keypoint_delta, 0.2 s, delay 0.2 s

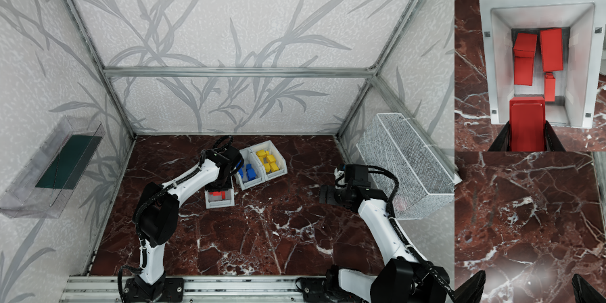R 413 767 401, 9 88 47, 98 0 -18, 91. L -41 795 455, -11 97 23, 99 8 12, 31. Camera 904, 0 78 63, 100 0 0

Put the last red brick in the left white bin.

R500500500496500501505500499 L508554510453501474514503482
